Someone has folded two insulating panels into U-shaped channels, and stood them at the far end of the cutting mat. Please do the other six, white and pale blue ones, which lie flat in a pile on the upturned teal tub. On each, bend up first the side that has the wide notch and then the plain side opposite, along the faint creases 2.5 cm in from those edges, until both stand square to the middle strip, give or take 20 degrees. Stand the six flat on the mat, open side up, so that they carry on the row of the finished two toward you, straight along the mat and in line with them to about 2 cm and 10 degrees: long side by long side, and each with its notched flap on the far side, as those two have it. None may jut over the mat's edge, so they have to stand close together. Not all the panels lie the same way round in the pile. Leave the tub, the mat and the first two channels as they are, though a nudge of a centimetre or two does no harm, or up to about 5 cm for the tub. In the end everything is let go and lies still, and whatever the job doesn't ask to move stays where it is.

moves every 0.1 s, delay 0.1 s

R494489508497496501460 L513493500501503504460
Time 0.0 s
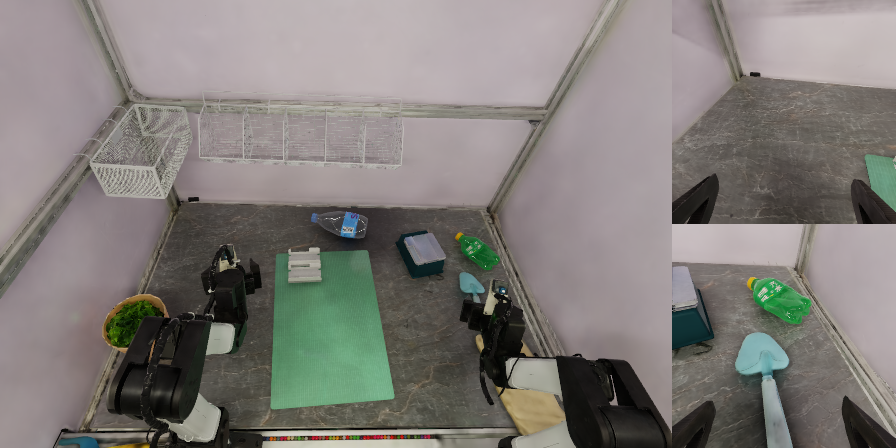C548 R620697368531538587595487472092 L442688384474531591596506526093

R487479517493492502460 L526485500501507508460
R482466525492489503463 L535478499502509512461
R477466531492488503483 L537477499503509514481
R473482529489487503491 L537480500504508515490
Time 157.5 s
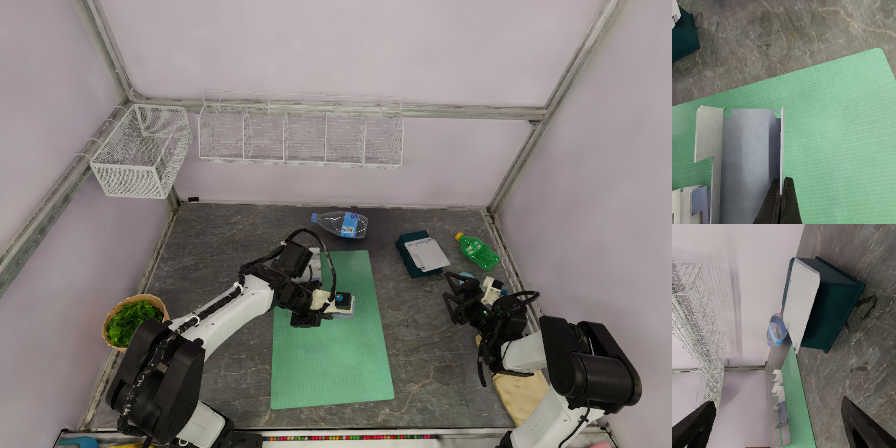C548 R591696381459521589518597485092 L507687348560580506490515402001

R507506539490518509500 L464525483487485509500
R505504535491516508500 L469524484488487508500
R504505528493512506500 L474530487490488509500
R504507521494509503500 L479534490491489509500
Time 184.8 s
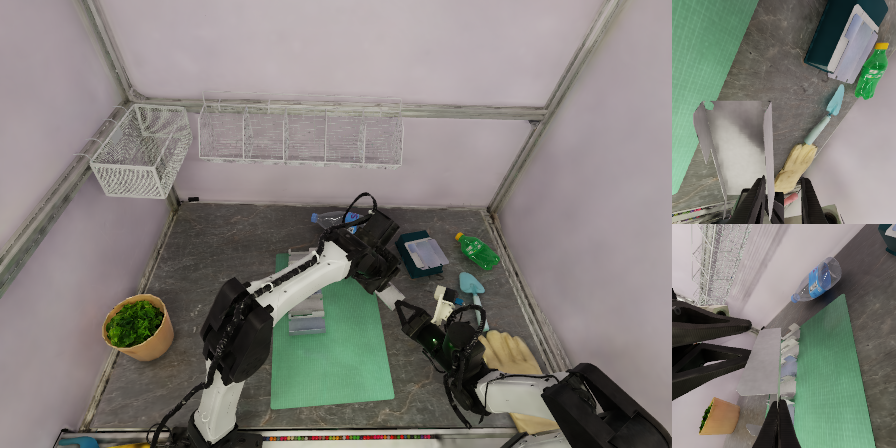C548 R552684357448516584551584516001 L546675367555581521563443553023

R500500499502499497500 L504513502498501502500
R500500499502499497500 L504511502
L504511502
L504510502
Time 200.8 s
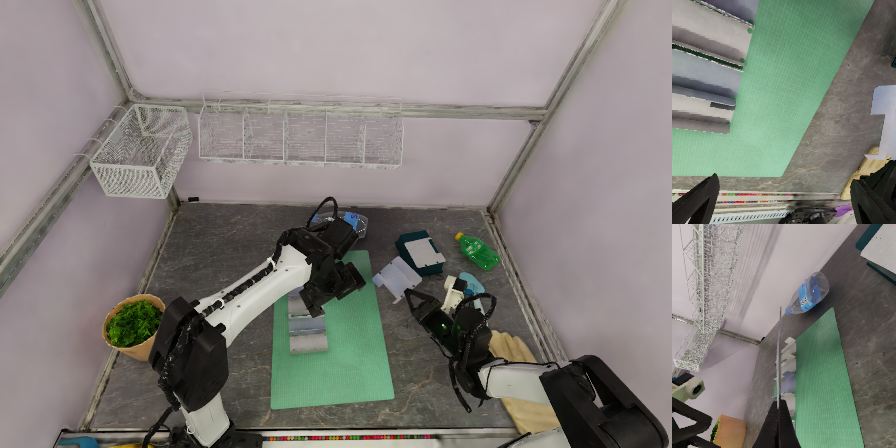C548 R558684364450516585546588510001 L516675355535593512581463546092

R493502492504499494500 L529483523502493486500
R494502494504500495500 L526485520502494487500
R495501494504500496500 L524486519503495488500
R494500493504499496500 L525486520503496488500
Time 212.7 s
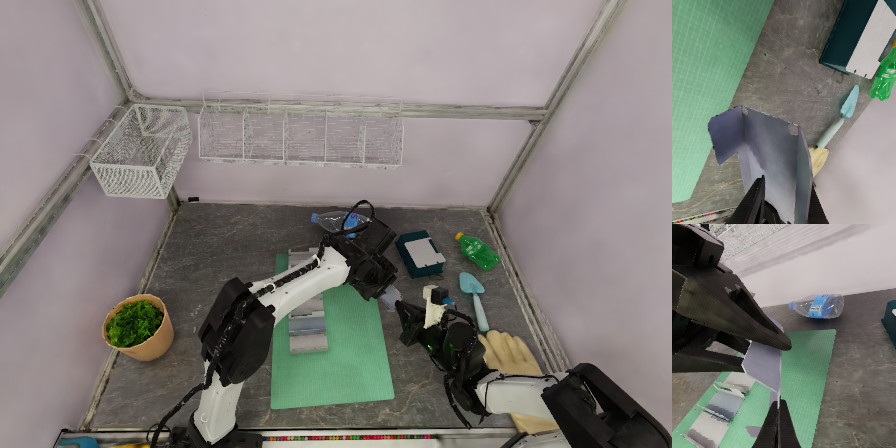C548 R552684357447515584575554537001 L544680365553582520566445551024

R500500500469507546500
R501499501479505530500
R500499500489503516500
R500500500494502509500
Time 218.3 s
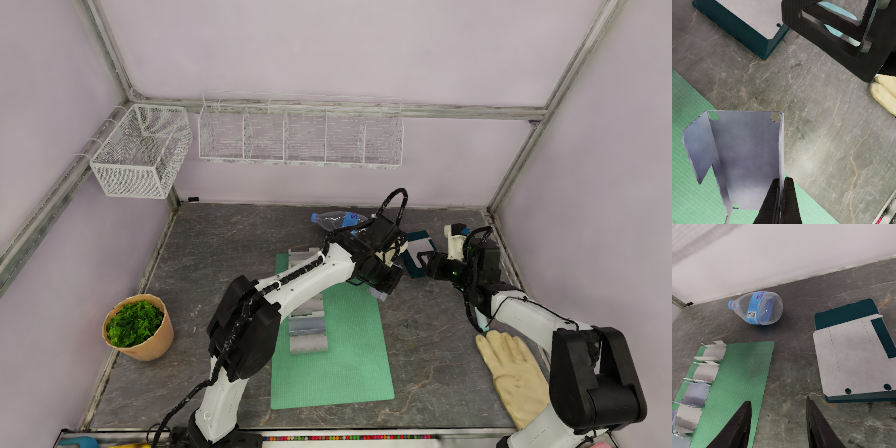C548 R576682397458549576588542522040 L547679368551584519564477427001

R512529521491499485500 L490498489514523509500
R512531523490499484500 L479499479507515510500
R512530535490498482500 L470498469503511511500
R511529523491499485500 L478490475503508507500
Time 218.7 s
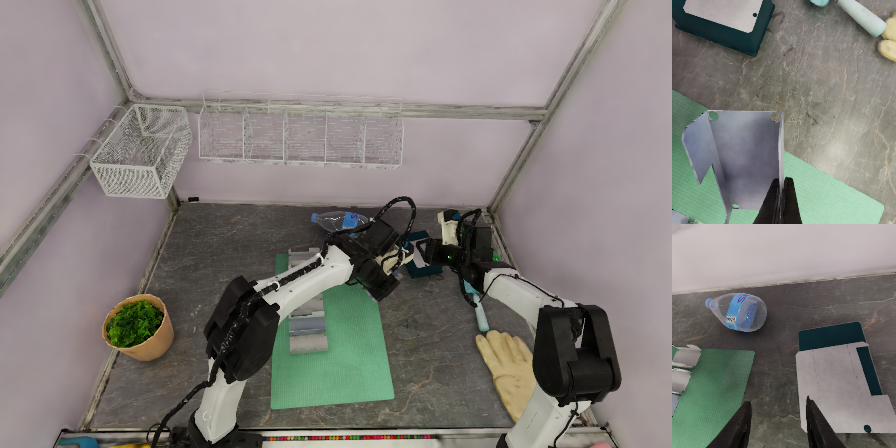C548 R577684408463555575592531523040 L542681364546588516551489415001

R511533520490499485500 L478488474503507507500
R511535521489498483500 L475492472502507508500
R511535532490498482500 L468498465500507511500
R509534520490499485500 L475497473500506508500
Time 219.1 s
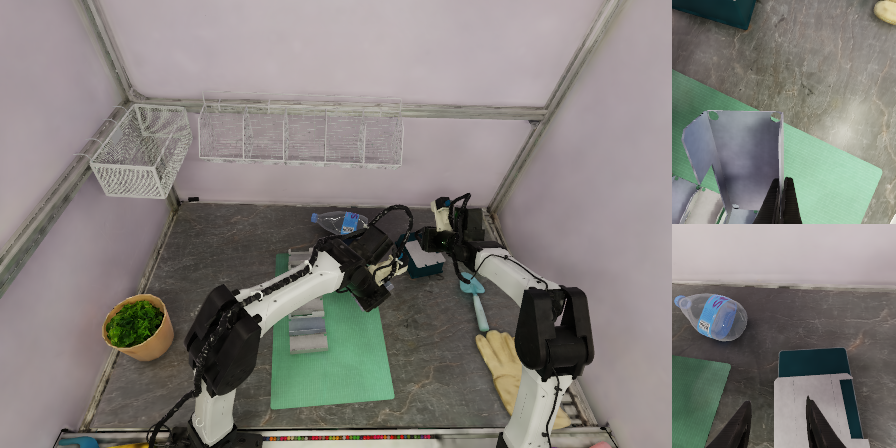C548 R579686420470561573595519524040 L535680355540591514547493412001

R507540515488499485500 L475497473501506508500
R506544516488498483500 L473499471500507509500
R505545525489498482500 L467502465500508512500
R504544513489498485500 L476499474500507509500
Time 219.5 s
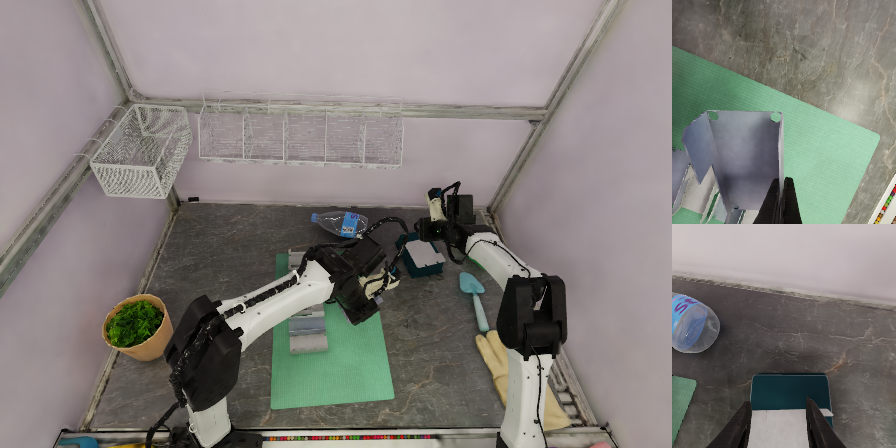C548 R582690431478566572597506524040 L527680347533594512543496410001

R502538498489498490500 L474500474500507509500
R501530488490499493500 L472503472499508510500
R500521490492499496500 L465507464499509512500
R499519492493500497500 L474503472499508509500
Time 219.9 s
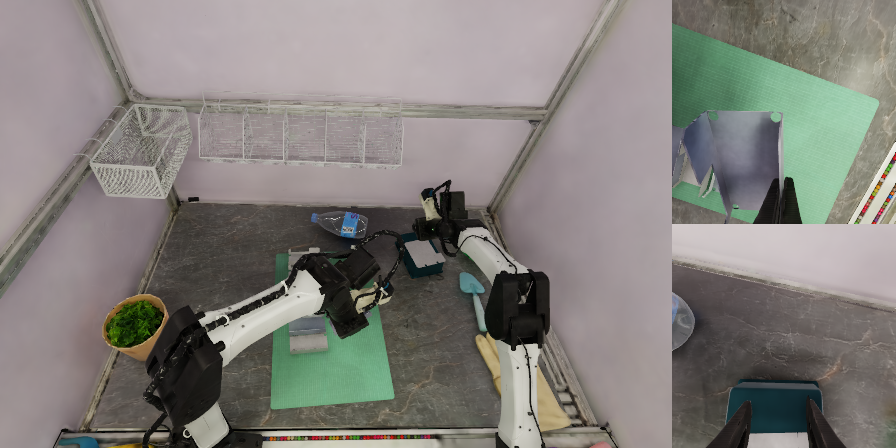C548 R583695432482571568597501525040 L520681339526596509538498408001

R499518493494500497500 L474504473499508509500
R498517494495500498500 L472507473499509510500
R499515495496499499500 L466513466498511512500
R500510497497500499500 L473508473498509510500
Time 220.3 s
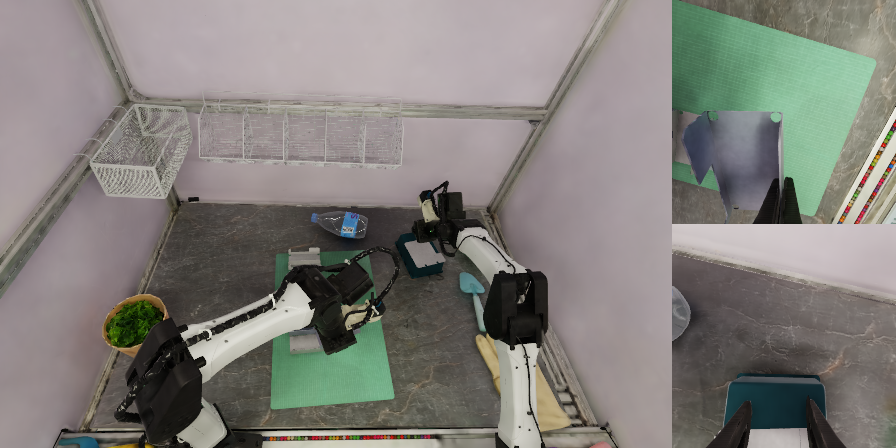C548 R582698431483574565597500525040 L512684331519598506532500405001

R501505498 L474511476498509510500
L474515476498510510500
L468523469497512512500
L476515476498510509500
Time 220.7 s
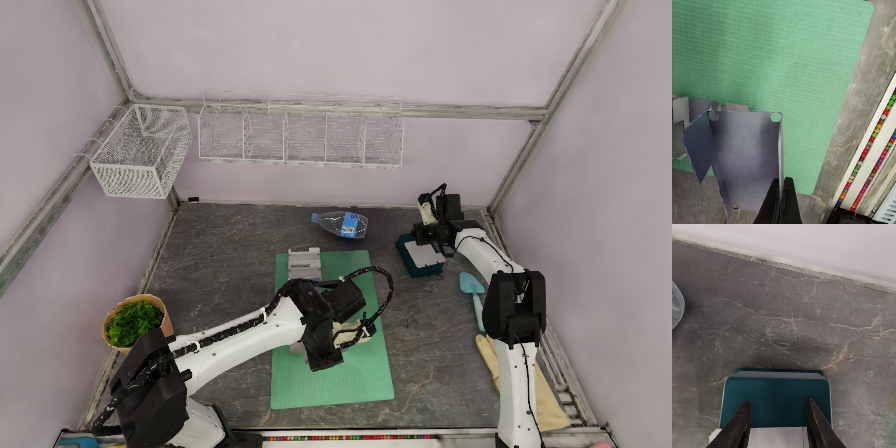C548 R582700430483575564597500525040 L505689323510599503524500403001

L481520483498509509500
L485527487498509509500
L483536486497510511500
L488528490498509509500
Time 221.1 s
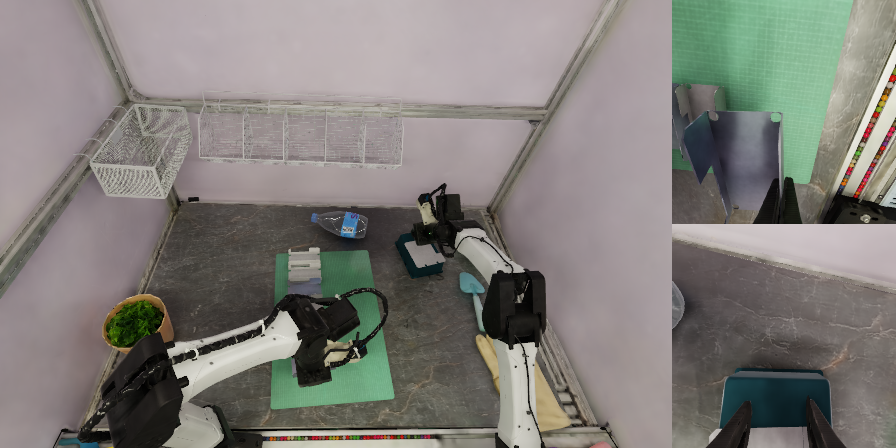C548 R582700430483575564597500525040 L500696318502600499516499401001

L494525498499506506500
L498523504500504503500
L497524505500503502500
L497519504499503502500
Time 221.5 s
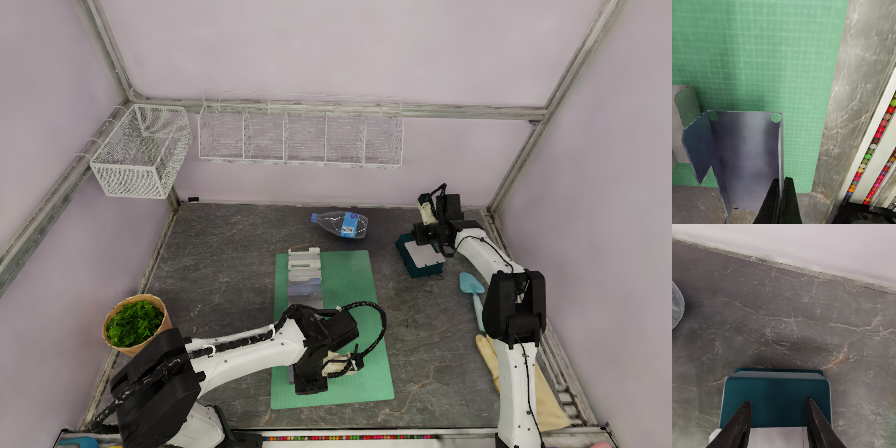C548 R582700430483575564597500525040 L499703317499600499512499401001

L497514507
L497511509
L495511508499502503500
L494511506499502503500
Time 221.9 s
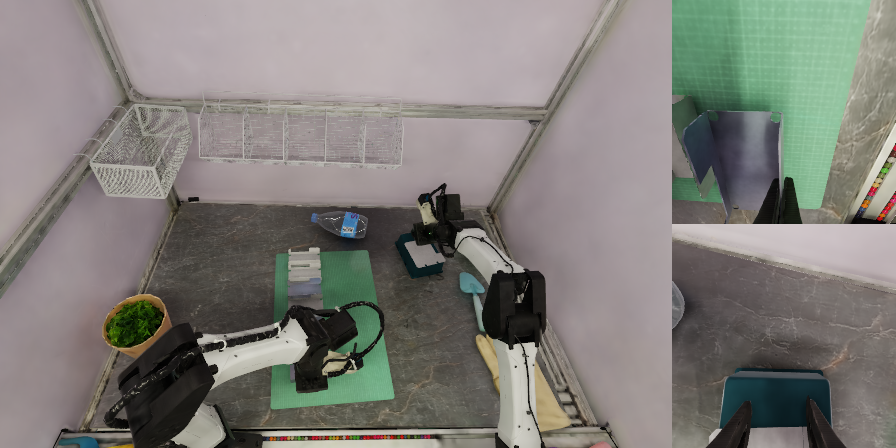C548 R582700430483575564597500525040 L500706320500600500512500401001

L493511505499502503500
L492511505499502503500
L492511505498501504500
L493509503498502504500
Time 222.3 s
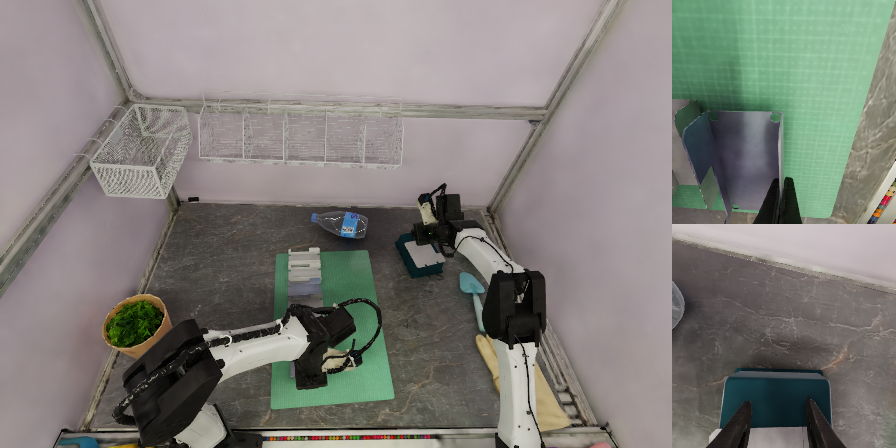C548 R582700430483575564597500525040 L499708322501600500512500401001

L494507501498502504500
L495504500498502503500
L494504499498501503500
L494504499498501503500
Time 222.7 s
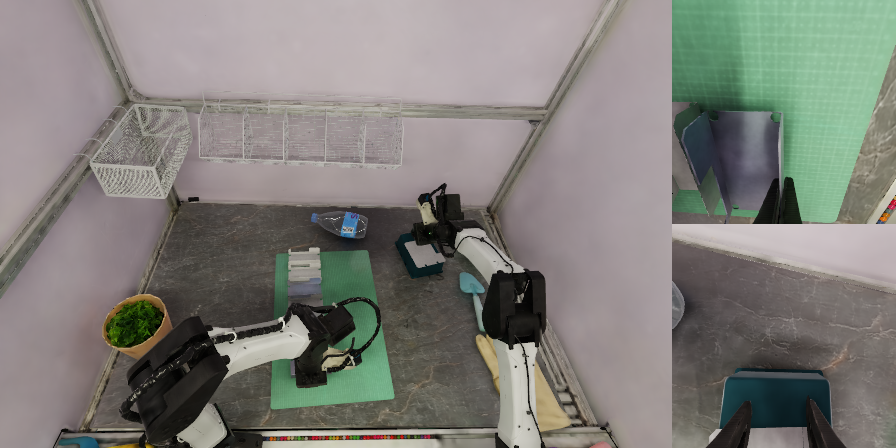C548 R582700430483575564597500525040 L499709323500600500511500401001

L494504499498501503500
L495503498498501503500
L496502498
L497500498
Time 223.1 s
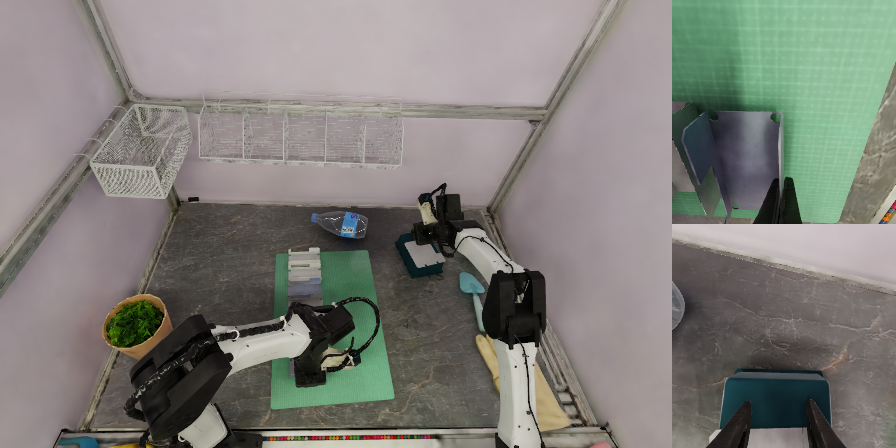C548 R582700430483575564597500525040 L499710323499600499511499401001

L497500499
L498499499
hold
hold
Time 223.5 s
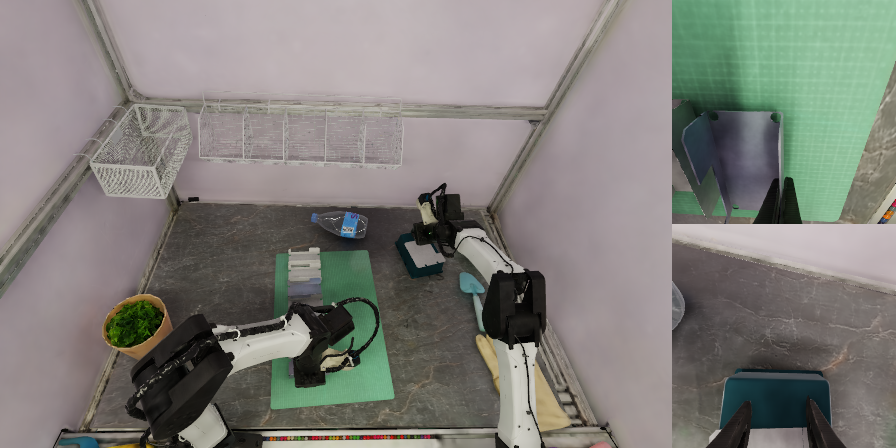C548 R582700430483575564597500525040 L498710322498600498510499401001

hold
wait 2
R500506500 L501500503
R500512499 L502500506
R502511494 L502502507
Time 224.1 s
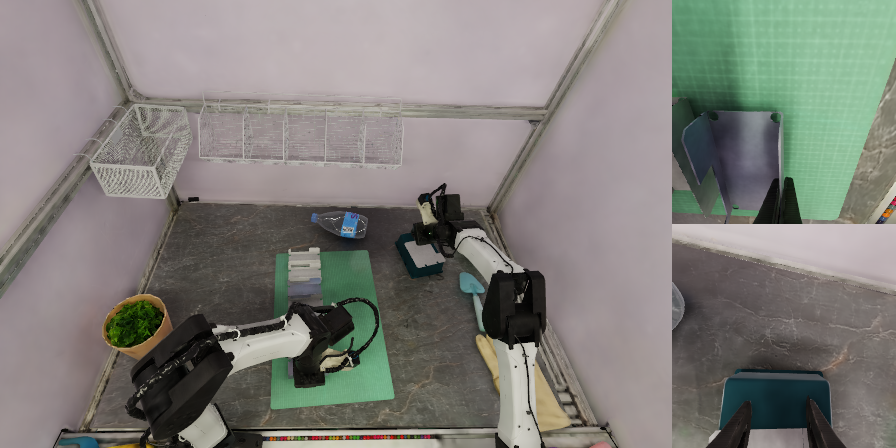C548 R582701430483575564597500525040 L498710323497600498511498401001

R503507491 L502504508
R503499490 L503503506
R504499488 L503502505
R505499488 L504500504
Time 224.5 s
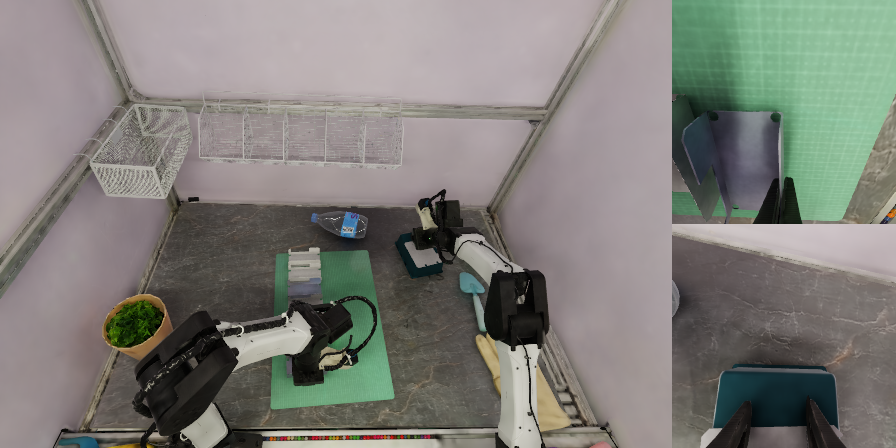C548 R582703428483574566597500525040 L497711323496600497511497401001

R505499488 L505500504
R506499487 L504500504
R507499486 L504500504
R506499488 L504500504
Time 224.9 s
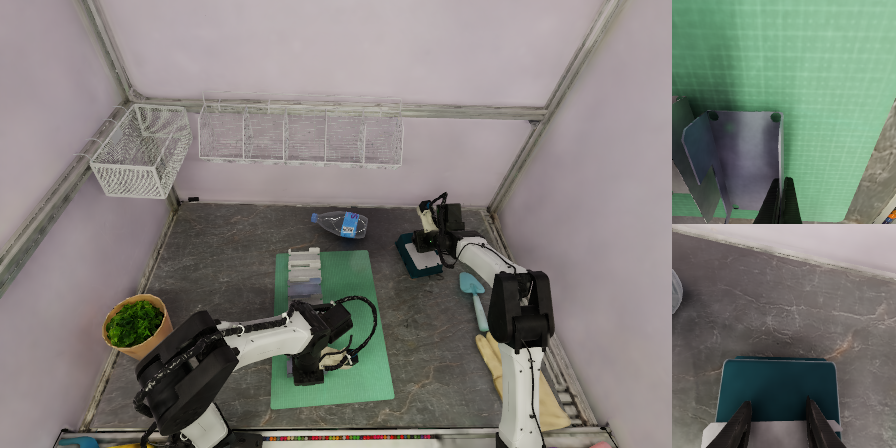C548 R583703425483573566597500525040 L497712324496600497511498401001

R506499492 L503499503
R505499494 L502499502
R505499495
R505499495
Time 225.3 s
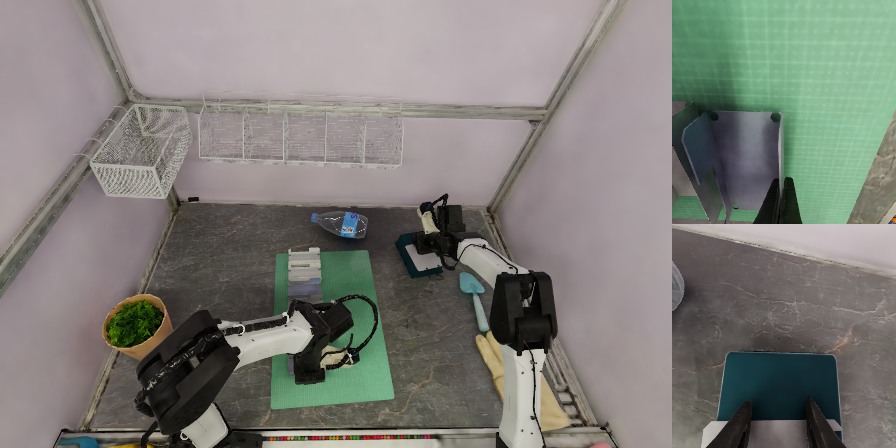C548 R583703425483573566597500525040 L498711324497600498510498401001

R506499495
R504499495
R502499495
R501500496
R501500498
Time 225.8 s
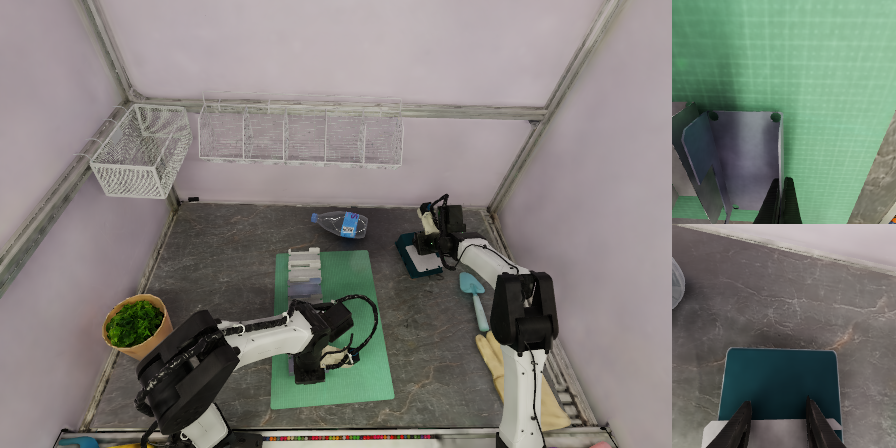C548 R583703423483574565597500525040 L498711324497600498510498401001

hold
hold
hold
R497488512502500501500
R494477525504500501500
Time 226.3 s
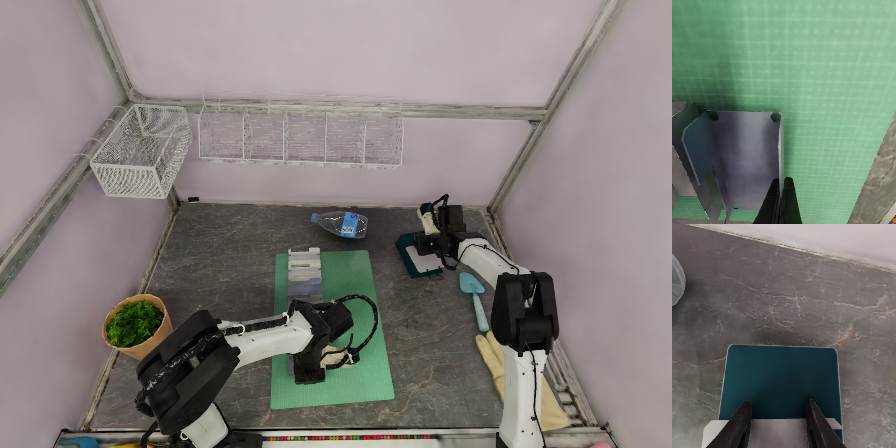C548 R583703423483575564597500526040 L498711324497600498510498401001

R494459525508500501500
R495453520510500502500
R499476498504503508540
R502481486502507515540
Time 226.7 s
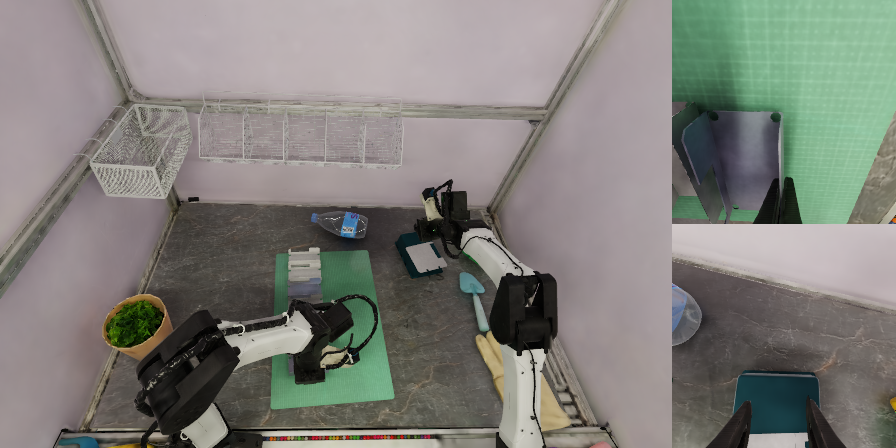C548 R582692428483571568597499525058 L498711324497600498510498401001

R503476481504510521534
R504471485507512525514
R505469490509513526507
R503471491508513527500
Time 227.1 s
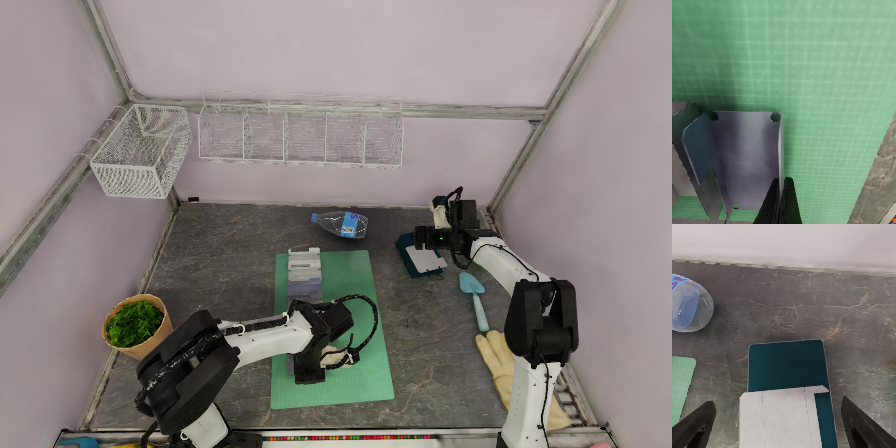C548 R585690417478570568598517514092 L498711324497600498510498401001

R502473491508513528500
R501474490508513528500
R502475490508513528500
R502474490508513528500
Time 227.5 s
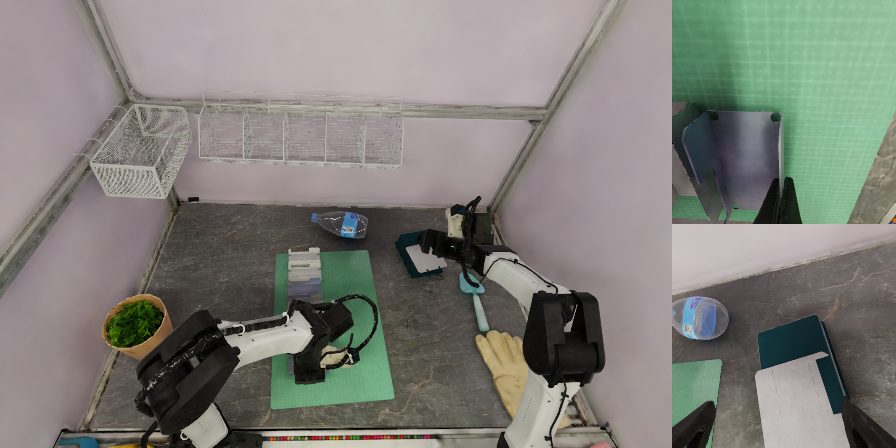C548 R587689408473565571592539499092 L498711324497600498510498401001

R503474490509512528500
R503475489509512528500
R503476489509512527500
R503477490509512527500
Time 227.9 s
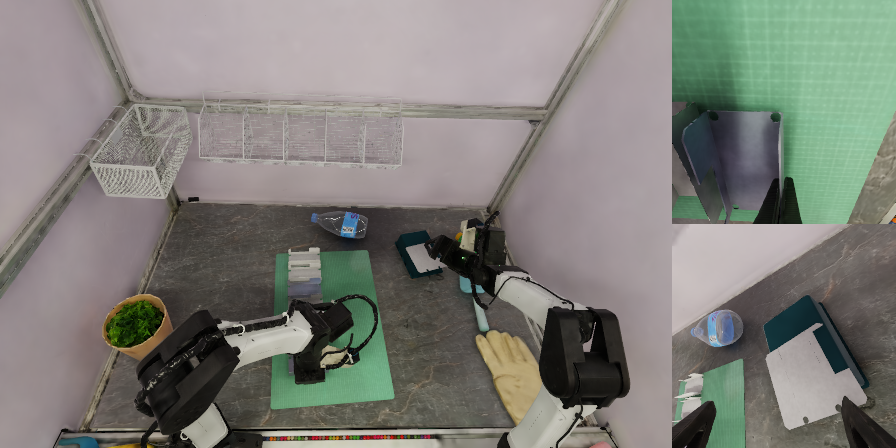C548 R589688399469558576579560487092 L498711324497600498510498401001

R503479490509512527500
R504482489508512527500
R504487490508512527500
R504490492509512527500
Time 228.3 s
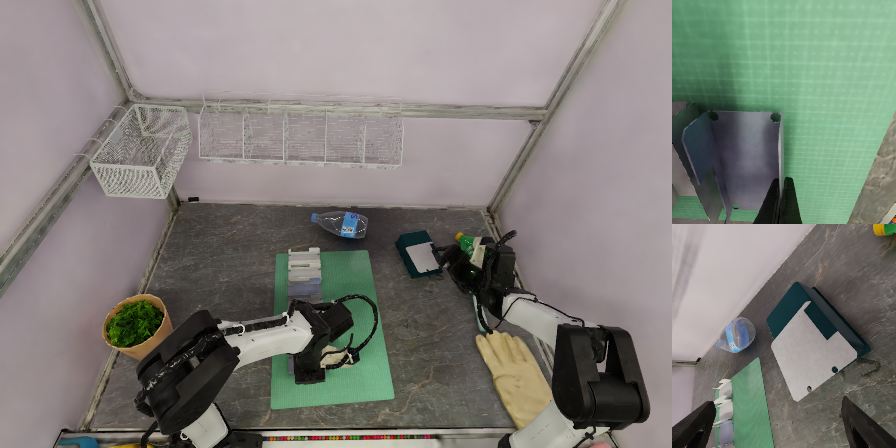C548 R590689391468550580560576476092 L498711324497600498510498401001

R502496498509513527500
R501499503509513527500
R500501511510513526500
R500506515509513525500
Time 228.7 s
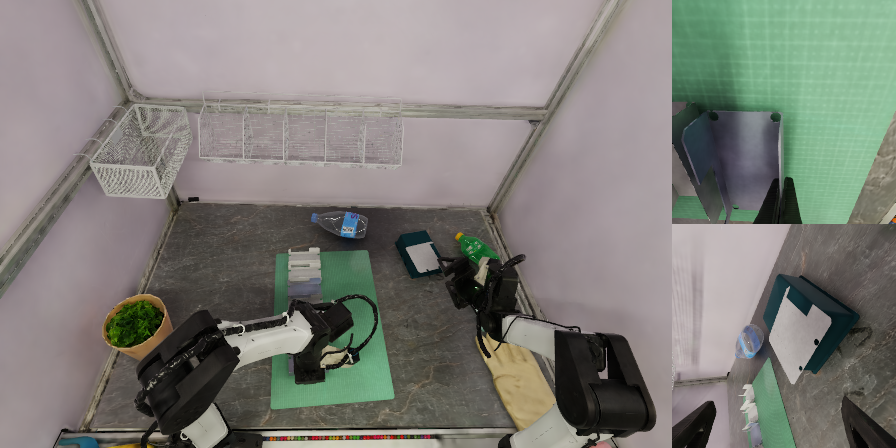C548 R590694386468542585537588470092 L498711324497600498510498401001

R500505515508509519500
R500502515508509517500
R499497516509509515500
R499500515508508514500
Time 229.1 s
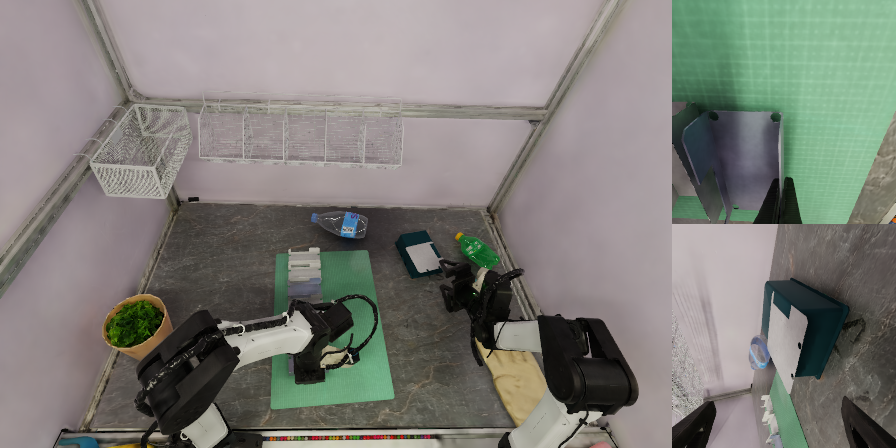C548 R591699388470535589518593469092 L498711324497600498510498401001

R497503512506507512500
R496499513506504508500
R495496514507503505500
R495494515506502503500
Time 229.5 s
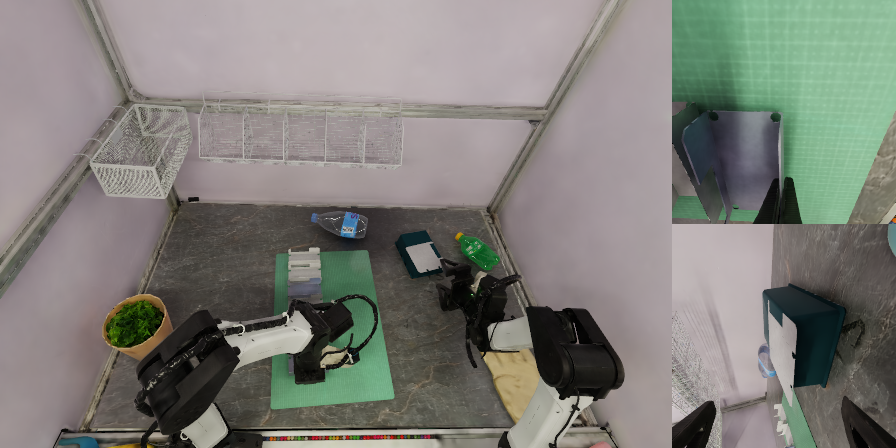C548 R590701390472533590508595468092 L498711324497600498510498401001

R495494517506501502500
R495492519507501501500
R496493516506501501500
R496495512505500501500
